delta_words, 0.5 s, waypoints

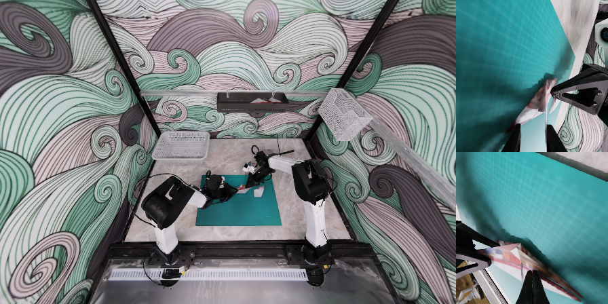R 114 779 390, -60 76 -26, 70 65 30, 0. L 42 773 352, 77 56 32, 50 -83 24, 25. Camera 800, 0 76 65, 100 0 0

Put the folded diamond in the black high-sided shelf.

R right 2 down 3 tipright 1 open 1 L left 1 down 10 away 4 tipaway 3 tipright 4 close 13
